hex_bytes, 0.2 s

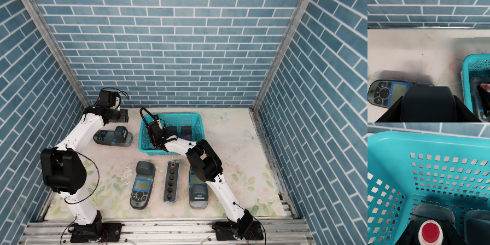R -142 836 635, -19 60 78, 97 1 24, 38. L -322 693 622, -2 77 64, 100 0 3, 63. Camera 890, 1 76 64, 100 -1 0

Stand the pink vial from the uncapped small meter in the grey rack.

7FA7F780380E8057F8AFF800800800800800800703
